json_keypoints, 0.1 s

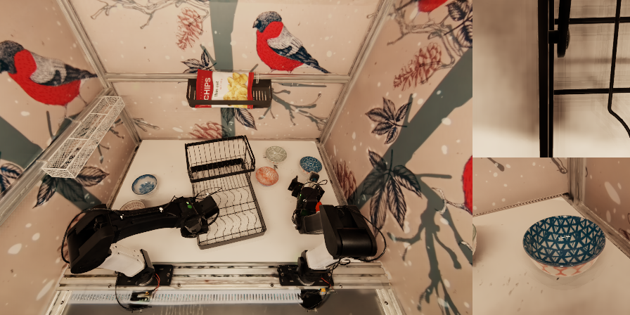R 358 -366 114, 91 -35 -21, -37 -93 -7, 93. L 160 123 47, 17 3 -99, 22 -98 0, 40. Camera -139 -32 861, 65 -1 -76, 0 -100 1
{"right": {"points": [248.5, -323.2, 138.4, 379.2, -313.2, 117.5, 336.9, -418.0, 110.0]}, "left": {"points": [140.1, 119.4, 164.8, 166.7, 94.0, 46.7, 153.5, 152.8, 46.4]}}

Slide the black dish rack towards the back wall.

{"right": {"points": [248.5, -323.2, 138.5, 378.5, -315.0, 117.5, 337.6, -416.4, 110.2]}, "left": {"points": [140.1, 119.5, 164.7, 166.1, 96.4, 46.6, 154.0, 150.5, 46.3]}}
